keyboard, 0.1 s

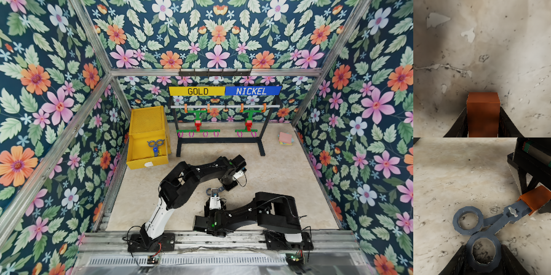R 42 868 299, -2 53 84, 100 -1 3, 40. L 117 871 380, 14 99 8, 51 0 -86, 28. Camera 886, 0 77 63, 100 0 0

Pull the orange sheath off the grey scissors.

R> x5 L> d3 w2 x5
